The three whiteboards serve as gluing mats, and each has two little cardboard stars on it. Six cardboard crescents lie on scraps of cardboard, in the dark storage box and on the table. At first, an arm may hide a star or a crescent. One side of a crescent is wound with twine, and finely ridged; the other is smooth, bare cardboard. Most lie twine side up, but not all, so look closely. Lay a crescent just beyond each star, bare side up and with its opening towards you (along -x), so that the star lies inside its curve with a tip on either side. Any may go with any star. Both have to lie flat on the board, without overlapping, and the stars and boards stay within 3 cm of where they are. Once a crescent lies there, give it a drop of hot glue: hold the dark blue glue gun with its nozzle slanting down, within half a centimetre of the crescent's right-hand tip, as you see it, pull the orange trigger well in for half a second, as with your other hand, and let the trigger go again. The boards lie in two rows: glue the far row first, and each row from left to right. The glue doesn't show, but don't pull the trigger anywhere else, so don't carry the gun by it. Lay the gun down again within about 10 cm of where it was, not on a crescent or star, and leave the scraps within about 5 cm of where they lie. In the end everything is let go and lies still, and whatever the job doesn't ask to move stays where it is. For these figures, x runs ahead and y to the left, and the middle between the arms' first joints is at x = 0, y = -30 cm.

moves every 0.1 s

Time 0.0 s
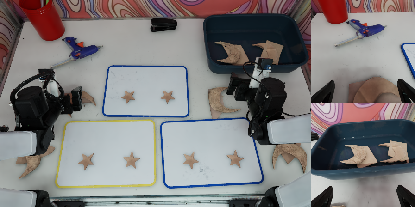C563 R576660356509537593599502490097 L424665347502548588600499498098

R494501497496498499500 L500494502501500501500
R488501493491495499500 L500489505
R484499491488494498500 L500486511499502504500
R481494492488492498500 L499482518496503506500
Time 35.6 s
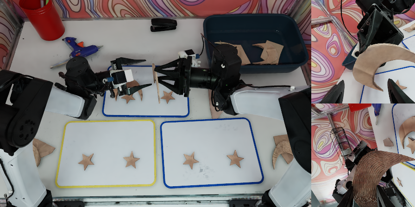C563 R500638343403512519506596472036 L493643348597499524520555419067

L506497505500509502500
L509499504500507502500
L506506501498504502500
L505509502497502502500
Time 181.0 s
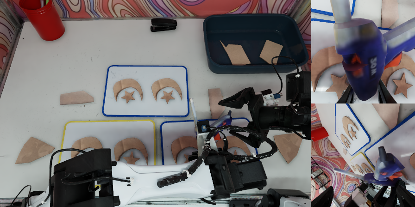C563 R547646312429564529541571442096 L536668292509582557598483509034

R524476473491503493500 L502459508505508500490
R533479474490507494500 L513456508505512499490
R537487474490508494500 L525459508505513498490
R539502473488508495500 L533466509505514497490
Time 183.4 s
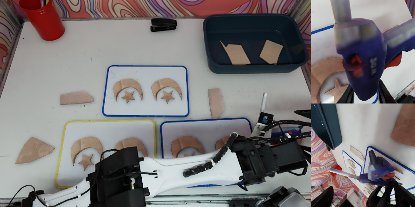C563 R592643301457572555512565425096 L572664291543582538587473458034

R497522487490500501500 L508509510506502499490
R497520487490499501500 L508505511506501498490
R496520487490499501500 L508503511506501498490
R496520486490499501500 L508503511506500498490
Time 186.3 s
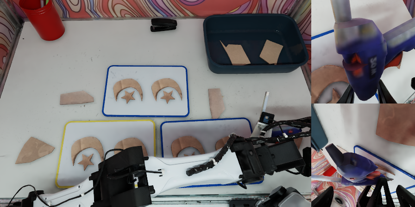C563 R588654298454575547511557419096 L574667293545579541586474456034

R502513515502503497500 L500508500
R500513515502502497500 L500509500
R501510513502502498500 L500508500
R502508512502502498500 L501506501
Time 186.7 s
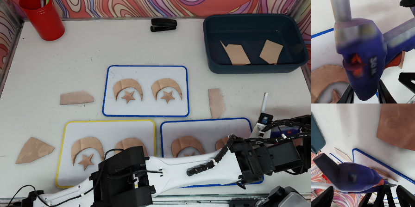C563 R586658300454576547511557418096 L573668293544579541586475456034

R502507511502502498500 L501505501
R501507510502502498500 L501506501
R501507510502502498500 L501507500
R501507510502502498500 L501507500
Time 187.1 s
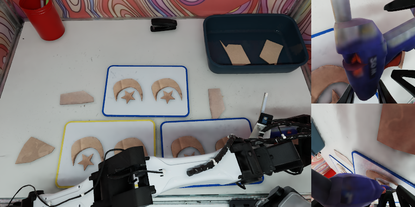C563 R585661302455576547510557418096 L573668293545579541586474456034

R502505509502501498500 L501506500
R503502508502501498500 L500506501
R504500507502501498500 L500507500
R503500505 L500507500
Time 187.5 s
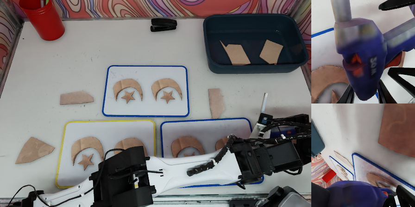C563 R585662303456576548510557419096 L573669293545579541586474456034

R502500505 L500505500
R502500504 L501503501
R501500503 L501502500
R501500502 L500503500
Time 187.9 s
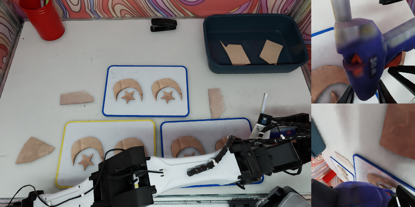C563 R586662304456576549510558419096 L574669293545579541586474456034

L500503500
L500503500
L499503500
L499503501
L499503501
L499503501
L499503500
L500503500
L500503499
L499504500
R500500500 L499506500
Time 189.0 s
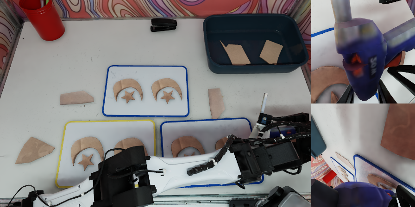C563 R586662304457576549510558419096 L574669294545579541586473456034

L499506500
L499504500
L500503500
L500502500
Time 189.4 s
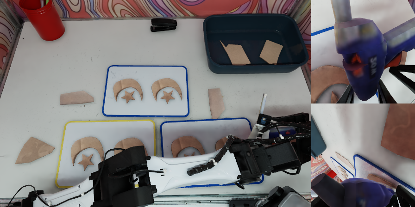C563 R586662304457576549510558419096 L573670294545579541586474456034

L500502500
L500502500
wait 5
R501501500500500500460
R501502500500500500460
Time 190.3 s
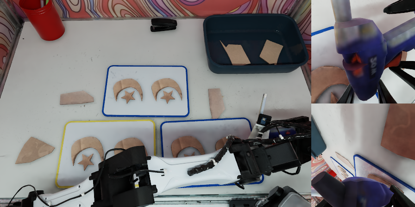C563 R586662304457576549510558419076 L574670294545579541586473456034

R501502500500500500460
R500500501501500501472 L499503496
R500500501500500501481 L499501498
R500500501500500501485
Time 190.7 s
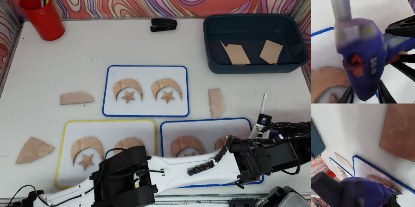C563 R586663304458576549511558419046 L574671294546579541586474456034

R500500501500500501485
R500500501500500501485
hold
hold
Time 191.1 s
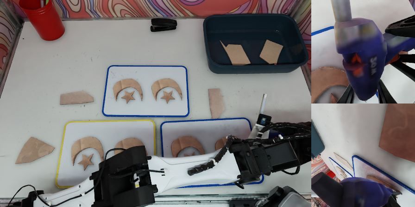C563 R586663304457576548511557419046 L574671294545579541586474456034

hold
hold
hold
hold
hold
R500498501
hold
R500498501
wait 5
R500498501501501500535
R500497501501500500535 L500498499
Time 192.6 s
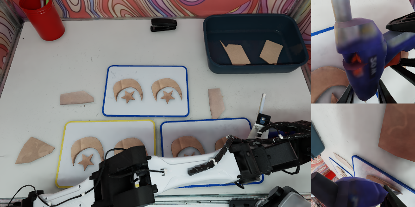C563 R586663304456576548510557419068 L573671294544579542587474457034

R501494501501500499539 L501496498
R502493499501500497517 L503493499501502499490
R505488494500500496508 L506488500502502497490
R506484490499499496500 L507485501502502496490
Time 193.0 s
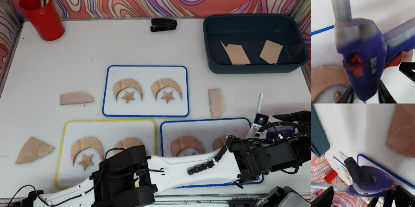C563 R587659305458575552510560421095 L572671294542580541587475458034

R510475484498499497500 L507481501502502495490
R512470479497498497500 L507478502502502494490
R508475478496497497500 L508476501502502494490
R501478478496496499500 L508471501502502494490
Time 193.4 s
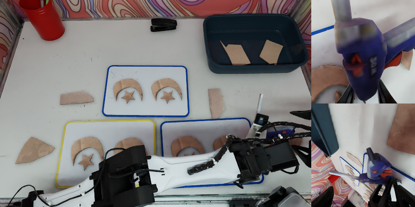C563 R592648302462575554510562422095 L572671294542580541587475458034

R497481478495495500500 L508465500502502494490
R499478479495496500500 L506455502502502494490
R501475481495496500500 L505446503502502493490
R499483483495496500500 L493446512501499492490
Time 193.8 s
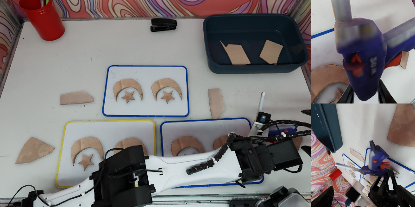C563 R594640300463575555511562422095 L572669294542581541588476458034

R497491484494496501500 L482447518500495491490
R495500486494496502500 L480451521500494491490
R496504489494496502500 L476458527500491490490
R498506491494497501500 L475468528499489489490
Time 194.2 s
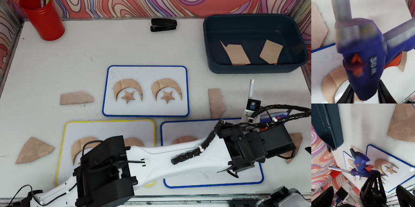C563 R593635298461575554511562422095 L563660300540581543590473466034

R499507492495497500500 L470475528498487490490
R500507493495498500500 L482475522499490489490
R500506493495498499500 L484472524500489487490
R501506493496498500500 L482471525500489486490
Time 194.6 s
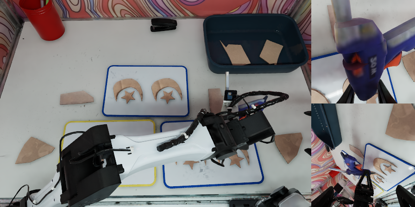C563 R593636297460575552512561421095 L554661306536582544593471478034

R501504495497499499500 L475472527499487487490
R501503497 L482472524500490488490
L482472526501489487490
L480475525501489487490
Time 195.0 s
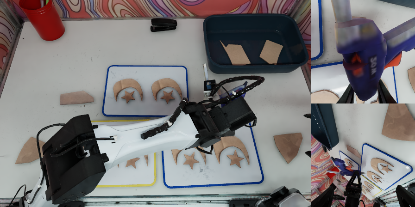C563 R594637296460577550513558420095 L545659314533582547594467492034

L474478527500488488490
L481477523500490489490
L481477526501490489490
L479477525501489488490
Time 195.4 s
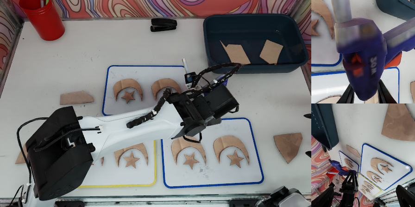C563 R594637296460577550513558420095 L535659322530583548592463507034

L472480526500488489490
L479479522501490490490
L479479524501490490490
L478480524501490489490
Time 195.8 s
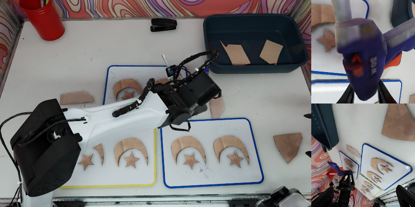C563 R594637296460577550513558420095 L525659329526583549589460521034

L472481526500488489490
L478481523501490490490
L478480524501490490490
L477481524501490491490
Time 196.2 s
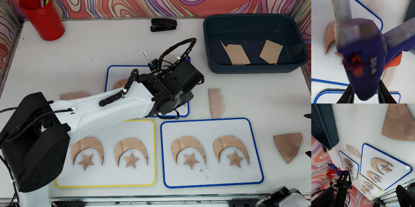C563 R594637295460577550513558420095 L516659336523584549583457535034

L471483526500489491490
L477483521501491492490
L474484521501490492490
L474485521500490492490
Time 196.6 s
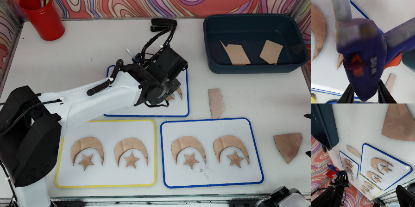C563 R594637295460577550513558420095 L507659344520585550576455547034

L470485524500489492490
L476485520501491493490
L473485520501491493490
L473485520500490493490
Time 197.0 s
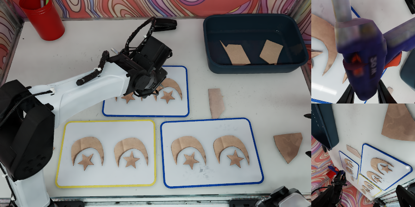C563 R594637295460577550513558420095 L499659351517585550568453557034

L468485523499489493490
L475485519500491494490
L474483522501491494490
L476482524501491493490
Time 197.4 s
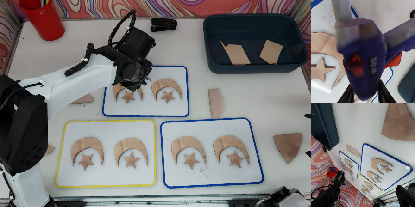C563 R594637296461577550513558420095 L487660357513587548557454569034

L473482528500489493490
L479485524501491494490
L476491524500491495490
L475499522498491496490
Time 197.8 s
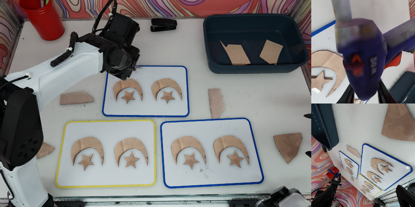C563 R594637296460577550513558420095 L479655364512586549546451575034

L470501525496489495490
L476499522498491496490
L474497522498491496490
L475497522498491496490
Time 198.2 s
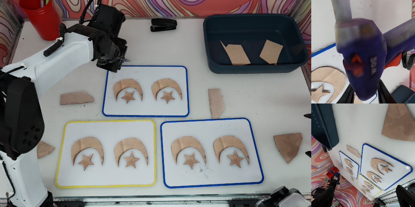C563 R594637296460577550513558420095 L469656372508588546532454583034

L471498527497489495490
L477499521498491496490
L473501520497491496490
L473502520496490496490
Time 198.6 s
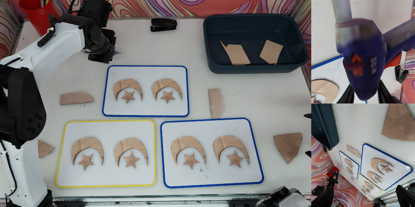C563 R594637296460577550513558420095 L460656378506589545521455587034

L469501525496489495490
L475501520497491496490
L473505517497491496490
L475508517496491496490
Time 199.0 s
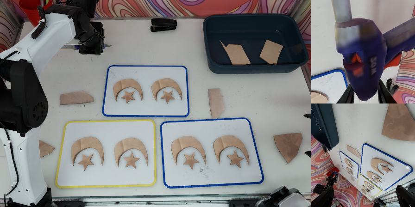C563 R594637296460577550513558420095 L451657386504591542507458590034

L475510520496490496490
L477510518497491496490
L481513511496492496490
L488513506496493497490
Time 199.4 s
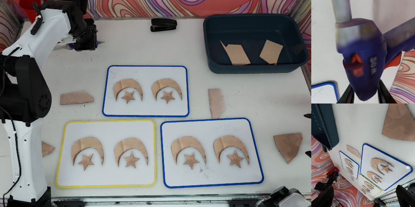C563 R594637296460577550513558420095 L443661392502592538494462592034

L494513505497494497490
L497512504498495497490
L497510504499496498490
L496508505500497498490
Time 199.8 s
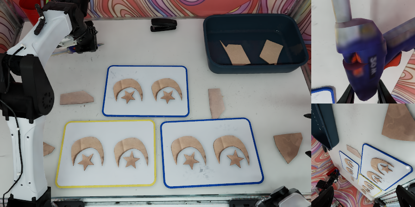C563 R594637296460577550513558420095 L442665393502593536488465593034

L495507506500497498490
L494506507500497498490
L494506507500497498490
L496505505
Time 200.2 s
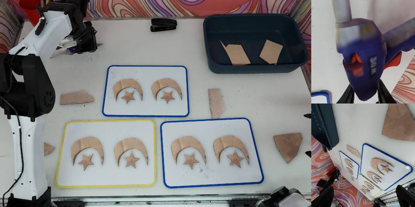C563 R594637296460577550513558420095 L441667394501594535483466592034

L498503503
L499501502
L499500502
L499500502
L499500502
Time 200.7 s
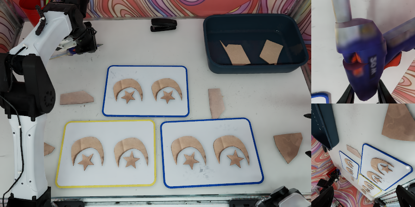C563 R594637296460577550513558420095 L440668394501594534482466592034

L499500502
L499500502
L500500502
L500500502
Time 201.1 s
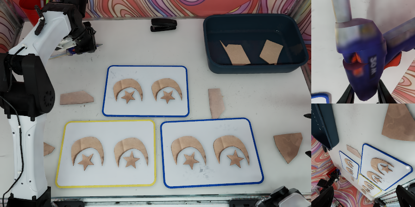C563 R594637296460577550513558420095 L440668394502594534482467593034

L501500502
hold
hold
hold
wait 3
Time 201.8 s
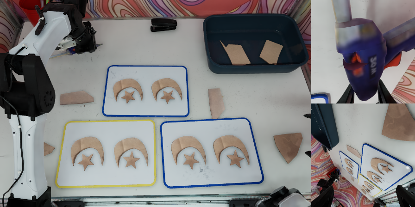C563 R594637296460577550513558420095 L440668395502594535483466592034

hold
L500506500
L500512500
L500516500
L500520497499500500490
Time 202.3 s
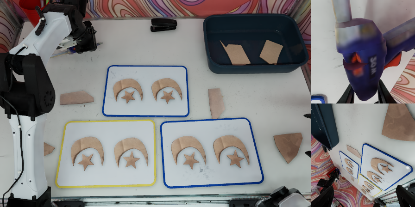C563 R594637296460577550513558420095 L440669396502593537483464592034

L500518495
L500517495
L500514496
L500516496
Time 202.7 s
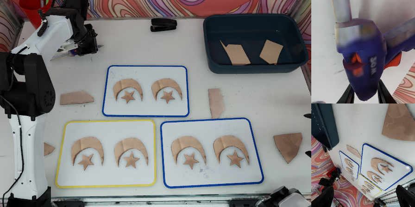C563 R594637296460577550513558420095 L440672396502593537483464592034

L500515495
L500514495
L500513495
L499513494
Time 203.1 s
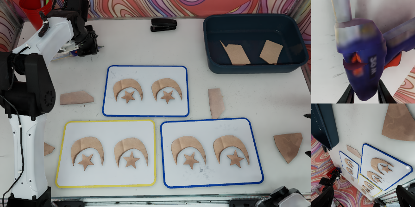C563 R594637296460577550513558420095 L440673396503593538483463591034

L500512493
L500511493
L500510494
L499510493
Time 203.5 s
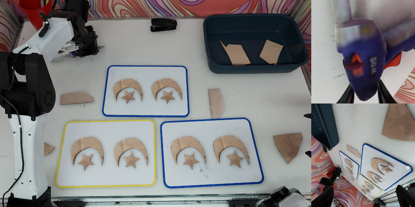C563 R594637296460577550513558420095 L440674396503593538483463591034

L500510493
L500509494
L500504497
L500503497
